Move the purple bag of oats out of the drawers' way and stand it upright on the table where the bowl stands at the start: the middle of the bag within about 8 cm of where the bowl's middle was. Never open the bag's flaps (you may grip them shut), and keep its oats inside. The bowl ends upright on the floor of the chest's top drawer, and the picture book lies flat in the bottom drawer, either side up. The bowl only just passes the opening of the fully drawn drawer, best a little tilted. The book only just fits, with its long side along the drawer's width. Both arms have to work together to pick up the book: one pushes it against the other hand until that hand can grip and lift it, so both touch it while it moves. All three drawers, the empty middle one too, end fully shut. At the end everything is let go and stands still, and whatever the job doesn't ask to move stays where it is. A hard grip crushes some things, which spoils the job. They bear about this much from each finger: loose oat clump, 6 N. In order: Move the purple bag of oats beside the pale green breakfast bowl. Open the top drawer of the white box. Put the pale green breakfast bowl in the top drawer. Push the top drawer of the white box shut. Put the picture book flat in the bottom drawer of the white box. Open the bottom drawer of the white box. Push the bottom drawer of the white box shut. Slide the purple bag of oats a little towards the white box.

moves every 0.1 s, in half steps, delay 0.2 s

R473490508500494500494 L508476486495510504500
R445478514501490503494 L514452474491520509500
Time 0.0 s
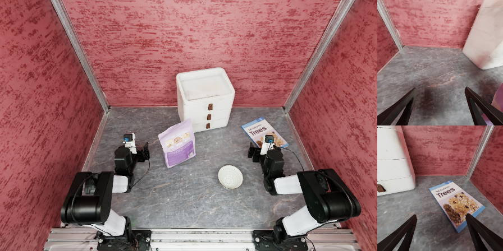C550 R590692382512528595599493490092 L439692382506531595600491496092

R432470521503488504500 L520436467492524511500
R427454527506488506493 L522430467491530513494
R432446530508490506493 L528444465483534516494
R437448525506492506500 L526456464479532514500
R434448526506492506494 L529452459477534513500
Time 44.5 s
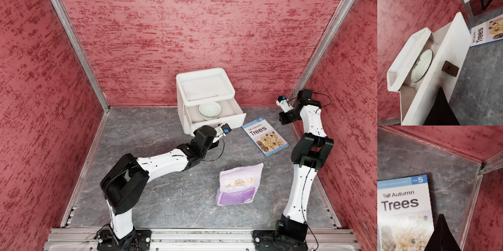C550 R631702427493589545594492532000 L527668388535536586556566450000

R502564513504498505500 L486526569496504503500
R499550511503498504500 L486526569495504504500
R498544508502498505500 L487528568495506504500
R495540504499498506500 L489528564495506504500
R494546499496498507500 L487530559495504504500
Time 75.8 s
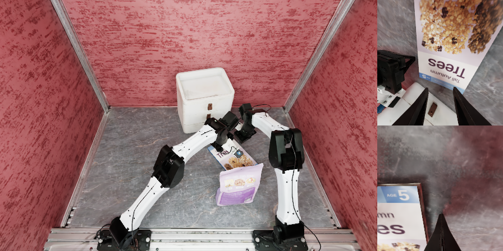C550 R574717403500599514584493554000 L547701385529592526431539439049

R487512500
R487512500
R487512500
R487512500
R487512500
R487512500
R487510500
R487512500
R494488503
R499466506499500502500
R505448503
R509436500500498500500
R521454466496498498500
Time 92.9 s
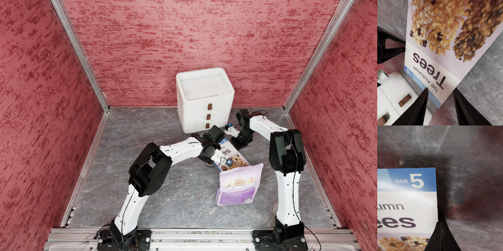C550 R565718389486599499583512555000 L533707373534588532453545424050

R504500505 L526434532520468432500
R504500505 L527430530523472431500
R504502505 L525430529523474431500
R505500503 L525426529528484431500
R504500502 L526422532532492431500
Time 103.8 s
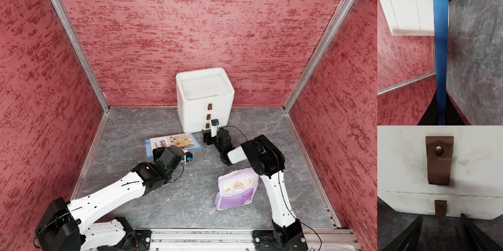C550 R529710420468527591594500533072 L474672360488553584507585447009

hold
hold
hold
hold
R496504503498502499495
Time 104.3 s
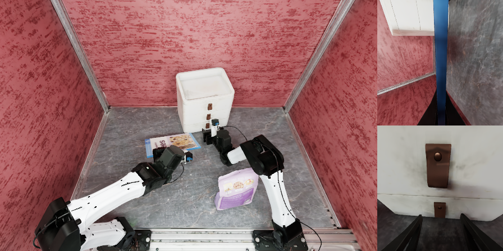C550 R529710421469525592595500532072 L474672360488553584507585447009

R491504509498502499495
R492504507497502501490
R495508504497502501490
R502512501496502500490
R503512499496502500490
R502510501496502500490
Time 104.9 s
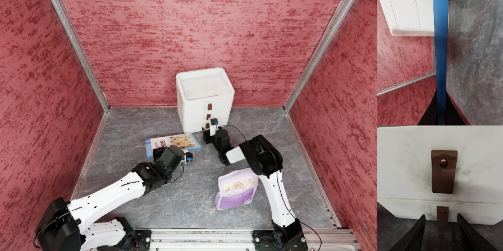C550 R528709422469523592595500532058 L474672360488554584507584447009

R502506501496500500490
R500506500496500500490
R501506498496500500490
R501504498497500501490
R500500500500500500490
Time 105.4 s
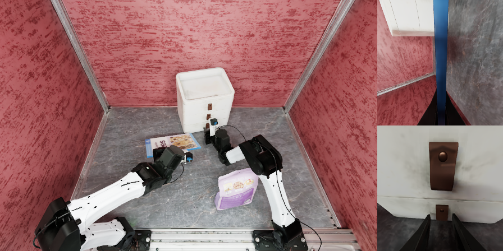C550 R528710422470525592595500531039 L474672360488554584507584447009

R500498500500500500490
R500498500500500500490
R500498500502500501490
R500496500502500501490
R502496501502500501490
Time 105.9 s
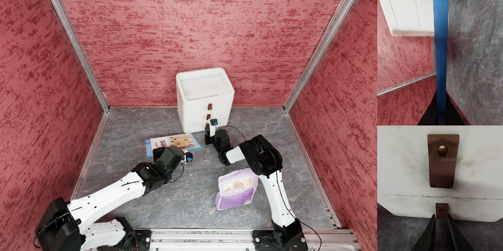C550 R528711421470526592595500531021 L474672360488554584507584447009

R502496501502500501495
R502496501502500501495
R502498492496500498495
R505498482490500497505
R510498469477500492500
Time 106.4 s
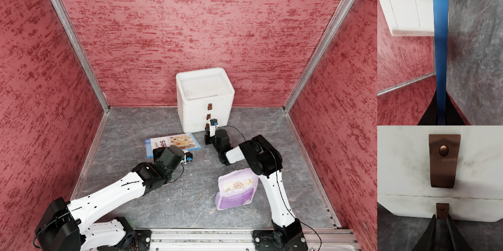C550 R528711421470526592595500531021 L474672360488554584507584447009

R515500456465500488500
R516502445454500485500
R518504440449500482500
R520504433446498483500
R521506427446498483500
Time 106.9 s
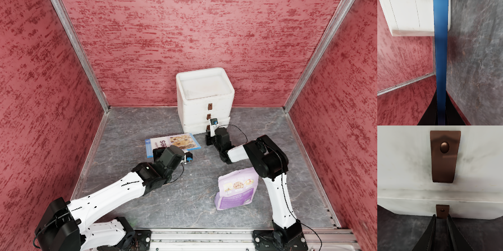C550 R529711417472540587595500530021 L474672360488554584507584447009

R521506423448498483500
R519506422449498482500
R518508419452496484500
R519508417454496485500
R513506432465494488500
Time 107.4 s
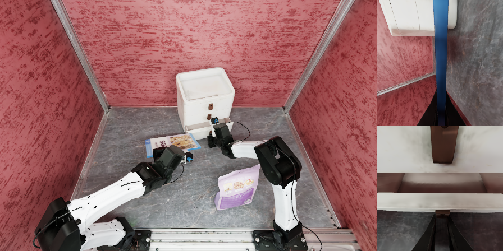C550 R533711408478562575596500529020 L474672359488554584507584447009

R512506434469494490500
R511506436472492492500
R511508436475492491500
R510508438477492492500
R511508440480492494500
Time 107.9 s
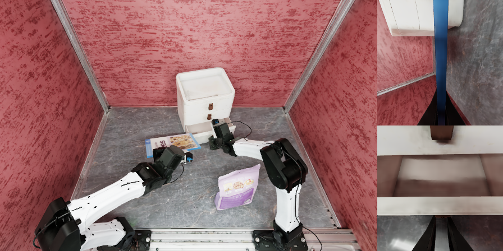C550 R535711400482574564596500527020 L474672359488554584507584447009

R510508442480492494500
R509508444483492493500
R508506446485492494500
R509506444485492494500
R508508450487492495500
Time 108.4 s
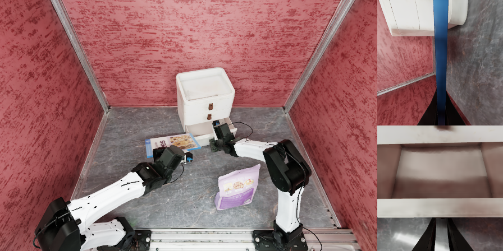C550 R536711396483578561596500527020 L474672359488554584507584447009

R506506455487492495500
R505508462487492495500
R504506463488492496500
R504506463488492496500
R504506463488492496500
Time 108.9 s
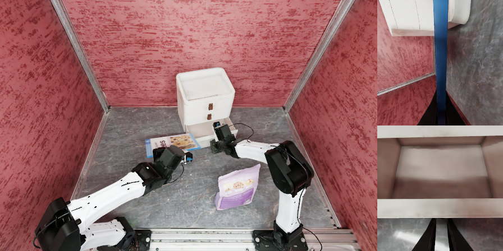C550 R537711393483578560596500527020 L474672359488554584507584447009

R503506468488492496500
R501506476490492497500
R499506486495494497500
R496506491496494498500
R497506494
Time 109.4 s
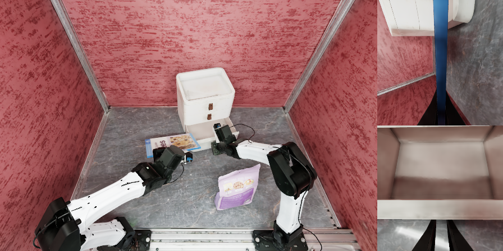C550 R538711390484581556596500528020 L474672359488554584507584447009

R496506495
R496506495
R495506497
R495506497
R495506497
R495506497
R496506498
R496504498
R496504498500498500523
R496504498500498500523
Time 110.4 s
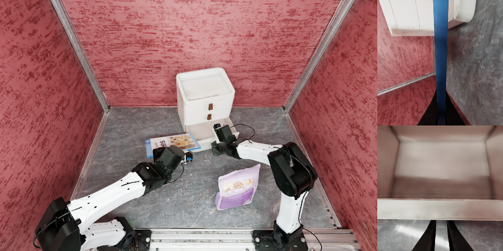C550 R538711389484581556596499529020 L474672359488554584507584447009

R500500504501504503514
R510490519505514503500
R512490520504516505500
R510490519504514505500
R513476505505512503500
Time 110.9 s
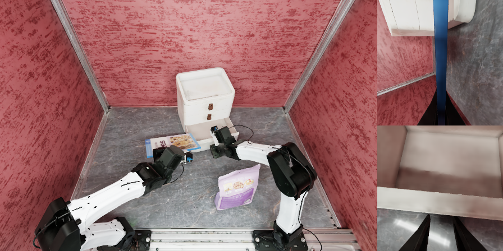C550 R536712386481583552593499536042 L474672359488554584507584447009

R514460487506508501500
R537444490508498502500 L527500512
R562428499511490501500 L553498524499498497492
R576422511514482503500 L579494535498498495492
R560444511511486501500 L561480530505494491492
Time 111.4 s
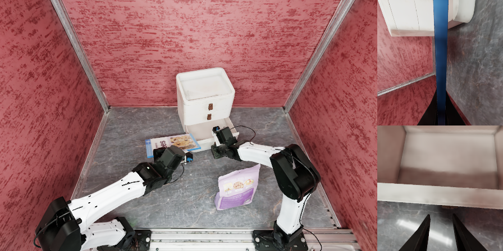C550 R538710384480583552594501534042 L475673360488555583505584445009

R554454506509478500500 L558470531507492488492
R551456502509472500500 L557472533507490488492
R562446503511468501500 L573476541506492489492
R554448504511474501500 L558480531505492491492
R551444507514472503500 L557482528504492493492
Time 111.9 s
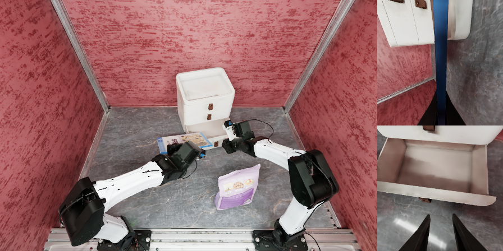C550 R551700388474580555591502542042 L489674365490557582507582443009

R546444507513466505500 L558482531504492493492
R555434511517462507500 L571480538504492493492
R544434515518470505500 L555484529504492493492
R541424517521468507500 L552488525503492495492
R539420516520464509500 L552490525502492496492
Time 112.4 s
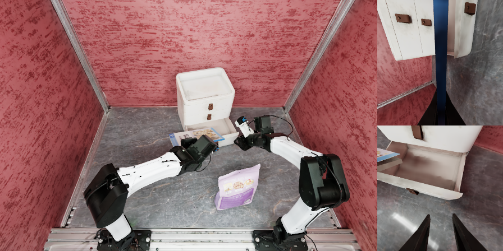C550 R566695390465577553585503552042 L502673371491558581510582443009

R548416521520462509500 L565492532502492496492
R543432516517470507500 L549494526504494497492
R538448513514468508500 L545498522504494497492
R535462507508464511500 L542500523503494499492
R541456513508462511500 L553500528504494497492
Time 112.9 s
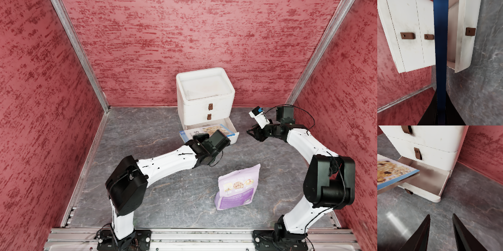C550 R578681396454569557577499564042 L513673376491558581513581443009

R538458509508470511500 L544498523504494497492
R529460502508472511500 L535500519504494500492
R515466497506472510500 L528500515504494500492
R513470500504474509500 L527498517504494500492
R512472499504478509500 L524500515504494500492
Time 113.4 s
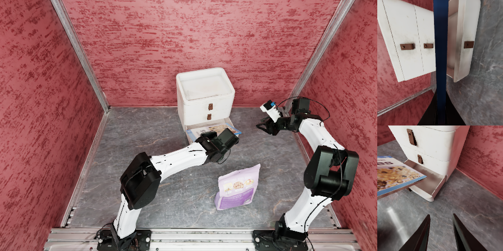C550 R587675400443563552567498574042 L522675380491559581514581443009

R514478494502482510500 L520498513504494500492
R509480491502486510500 L517498511504494500492
R506482494501486507500 L515496510504496500492
R506484494501488507500 L515496510504496500492
R506482497502488508500 L515496510504496500492
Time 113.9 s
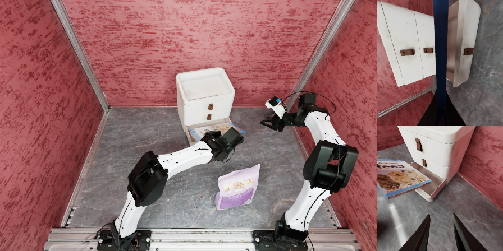C550 R591671402436560548559498581042 L526676382491559581514581443009

R509484496501490507500 L515496510504496500492
R507488495501492507500 L511496508504496500492
R501490494501494507500 L508496506504496500492
R498492492499496506500 L505496507504494500492
R497492494499496506500 L503494506504494500492
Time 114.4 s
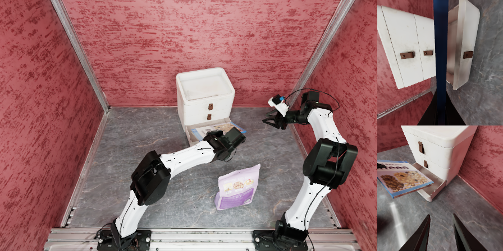C550 R593669403433559546556498583042 L528677382491559581514581443009

R498494495500496504500 L504494505504496500492
R497492496 L504494505
R499494497 L504496505
R501496498 L503496504
hold
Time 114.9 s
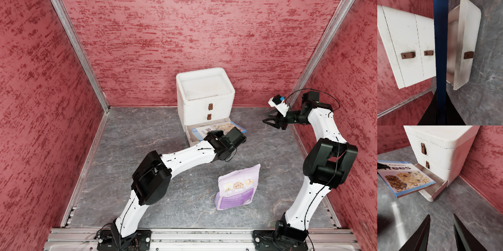C550 R592668403432558545554499584042 L528676383491558581514581444009

hold
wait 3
L496510512
L494520524496502498492
L492532532497504496492
L494544533496506495492
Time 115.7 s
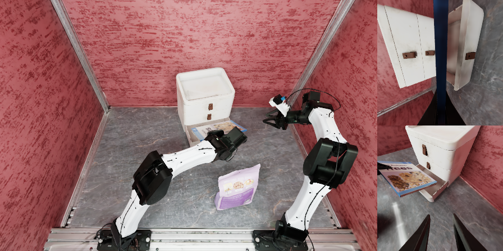C550 R592668402431557544554499584042 L529676383490557582515582445009

L493556530495506497492
L496562525492506498492
L500562530492508498492
L496560537492508498492
L490554549492506498492
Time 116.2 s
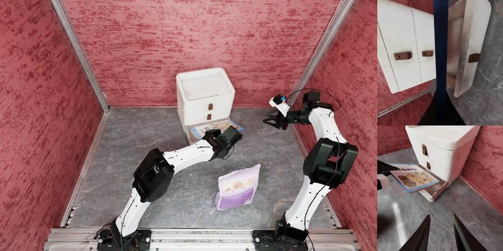C550 R592668402431557544554499584042 L527682388490557581517582445009

L487548559494506499492
L488546561494508499492
L493536564497508496492
L499522565499508493492
L501514562501508494492
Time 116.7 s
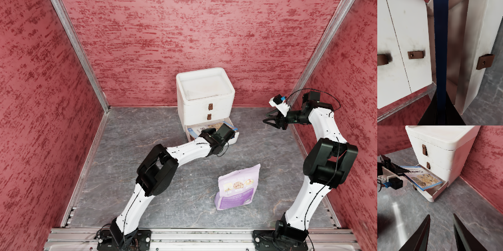C550 R592668402431557544554499584042 L523692397489560579516579441009

L503510549501508494492
L503512540500510496492
L507510533500510496492
L508510532503510495492
L506508531503508495492
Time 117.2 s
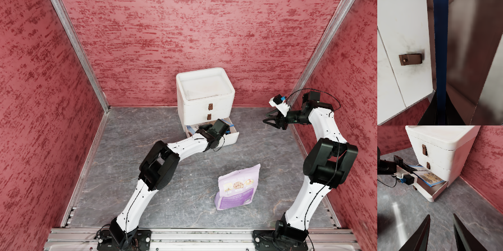C550 R592668402431557544554499584042 L521696406489561579516579441009

L507506526503508495492
L505506525500506496492
L507506526501506494492
L507506526503506495492
L504508522502508496492
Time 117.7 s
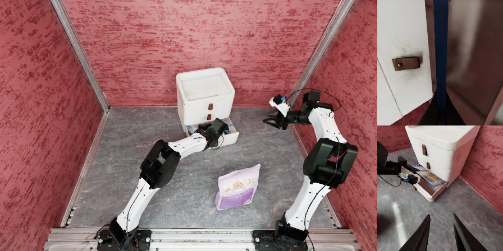C550 R592668402431557545554499584042 L521698409489560579515580442009

L504506518500508496492
L505504516500506496492
L504504514500506496492
L505504512500506496492
L505504512500506496492
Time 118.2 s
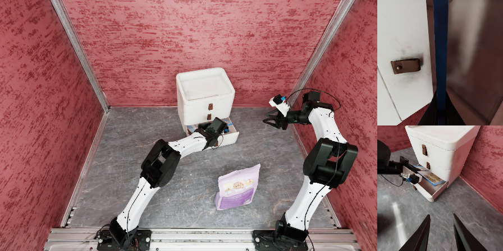C550 R592668402431557545554499584042 L521698411490560580515580442009

L505504512500506496492
L503504511500506496492
L503504506
L503502504
hold
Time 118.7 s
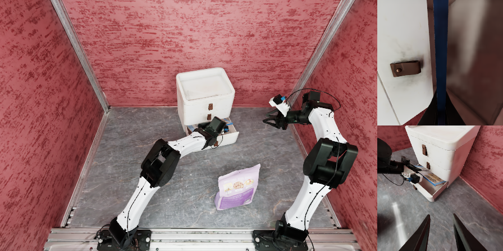C550 R592668402431557545554499584042 L521698412492560580515580442009

L501504498
L499504497
L497506496
L497504496
L497504496
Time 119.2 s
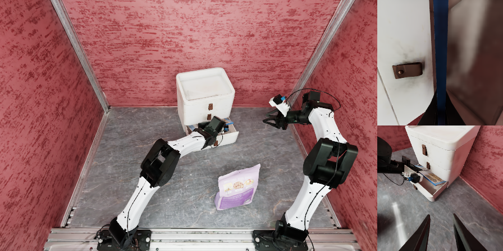C550 R592668402431557545554499584042 L521698413494559580516580442009

L497502496
L497502496
L497502496
L497502496
L497502496
L497502496
L497500496
L497502496
L497502496
L497502496
L497500494490500502514
L498498490484502500506
L499496488477502501516
L504486493475504496508
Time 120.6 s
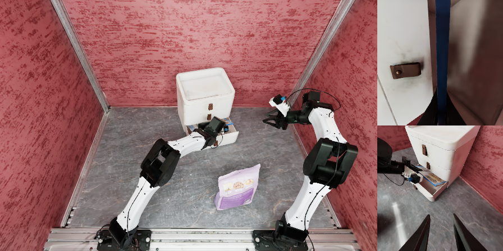C550 R592668402431557545554499584042 L521699412493561579515579441014

L506494492473504495509
L506516485468506497500
L506534476464508499500
L508540472462508500500
L506534472463508501500
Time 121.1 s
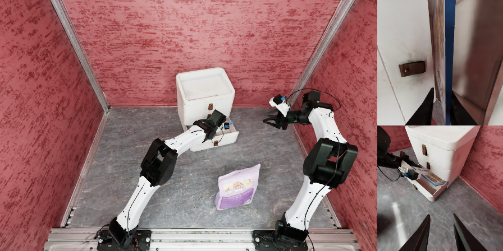C550 R592668402431557545554499584042 L522696411496571571515570430028

L507526474467506498500
L505522473473506499500
L504520475478504499500
L504518475480504499500
L507516479482502500500
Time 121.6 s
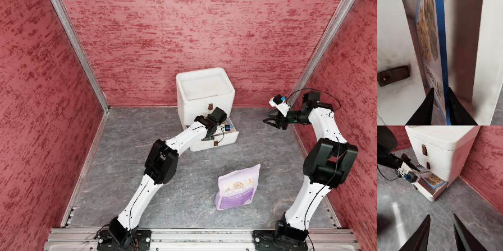C550 R592668402431557545554499584042 L523699406499582557511557419028

L508510481488502498500
L508504484492502498500
L509494480496500498500
L510484473500500500500
L511470458507502499490
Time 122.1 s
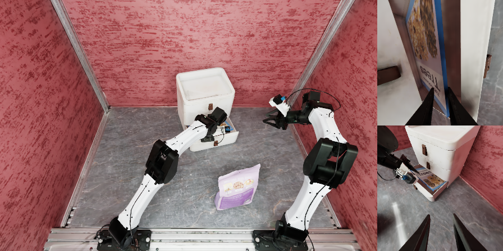C550 R592668402431557545554499584042 L523700403499586551511551415028

L513448446516506500490
L518450423525516500485
L527454419535524498491
L529466441531522496500
L534482444531528496491
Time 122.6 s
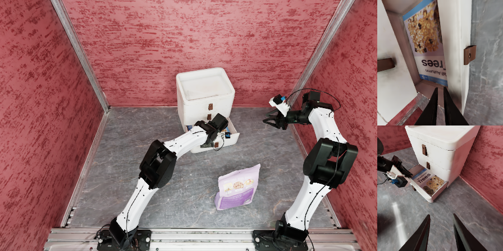C550 R592668402431557545554499584042 L521699394498583556507556417011

L533488454536530496491
L519482469531522496500
L520478497534520491500
L525474520537518486500
L515486519534516487500
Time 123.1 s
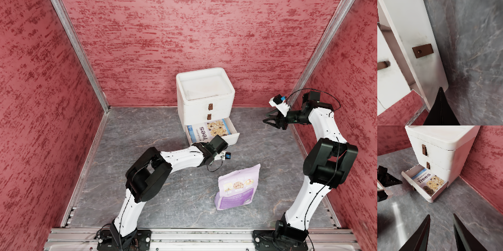C550 R592668402431557545554499584042 L522704378505577564491564424000

L515490519529514488500
L517480523527512487500
L521474525524510488500
L517476523522508489500
L514480521518508491500
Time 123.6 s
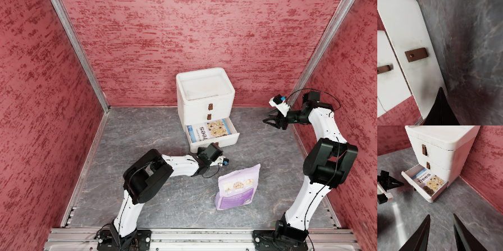C550 R592668402431557545554499584042 L522709378513568572487573433000

L509488518515506492500
L507494517513506493500
L506498514513506493500
L507496513509506496500
L510496510506504497500
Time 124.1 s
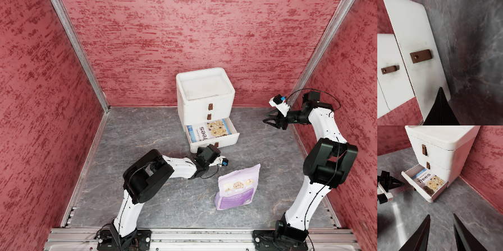C550 R592668402431557545554499584042 L523709380518562576487578439000

L510494510505504496500
L511496508504504497500
L510498507
L510498507
L508500506
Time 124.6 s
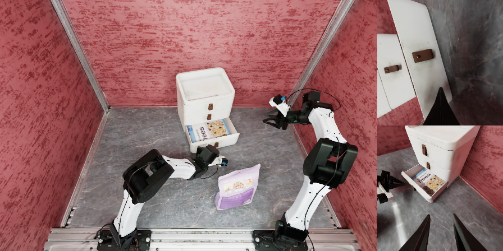C550 R592668402431557545554499584042 L523708381519560578488580441000

L506502506
L505502503
L504498502
L504496502
L504494502
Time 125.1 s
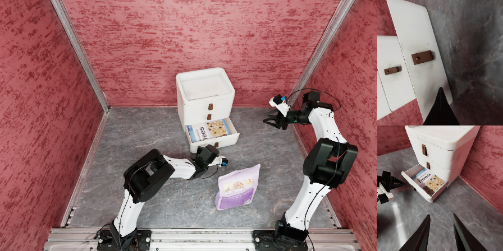C550 R592668402431557545554499584042 L523709381520560578487580442000

L504494502
L504494502
L502496501
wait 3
L495498522
L488498544
L481500569
